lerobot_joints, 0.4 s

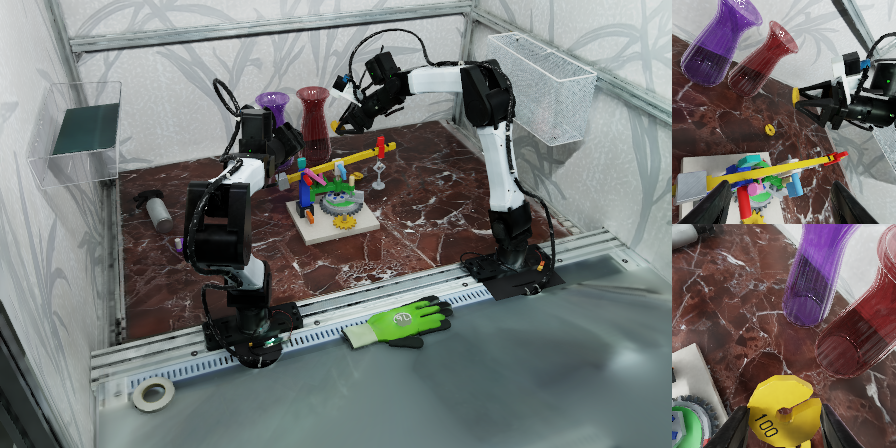R joints 19 114 95 -25 -28 -30, 482 -57 179, 43 65 -62, 86 -51 6, 47. L joints -22 54 37 0 12 -41, 305 138 249, 78 -56 -28, -25 -69 68, 66. Camera -805 397 861, 76 -26 -60, -32 -95 0
{"right_j1.pos": 19.2, "right_j2.pos": 114.0, "right_j3.pos": 94.8, "right_j4.pos": -25.3, "right_j5.pos": -28.0, "right_j6.pos": -29.9, "right_grip.pos": 49, "left_j1.pos": -22.1, "left_j2.pos": 53.5, "left_j3.pos": 36.8, "left_j4.pos": 0.4, "left_j5.pos": 12.3, "left_j6.pos": -41.3, "left_grip.pos": 71}

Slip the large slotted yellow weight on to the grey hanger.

{"right_j1.pos": 22.2, "right_j2.pos": 101.9, "right_j3.pos": 80.4, "right_j4.pos": -2.3, "right_j5.pos": -34.6, "right_j6.pos": -18.3, "right_grip.pos": 2, "left_j1.pos": -27.3, "left_j2.pos": 56.5, "left_j3.pos": 36.5, "left_j4.pos": 9.7, "left_j5.pos": 6.0, "left_j6.pos": -57.7, "left_grip.pos": 71}
